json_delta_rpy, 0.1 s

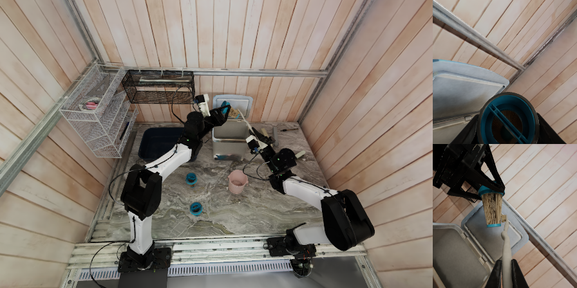R 403 -166 309, 88 41 24, 12 -69 72, 9. L 504 -51 353, 69 -71 14, -59 -45 67, 56. Camera -92 52 865, 61 -8 -79, -9 -100 3

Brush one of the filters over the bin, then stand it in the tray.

{"right": {"position": {"x": 0.3, "y": -3.8, "z": 4.2}, "rotation": {"roll": 1.2, "pitch": -0.7, "yaw": -0.9}, "grip": 0.00}, "left": {"position": {"x": 1.3, "y": 1.6, "z": -3.4}, "rotation": {"roll": 1.1, "pitch": 0.0, "yaw": -0.2}, "grip": 0.17}}
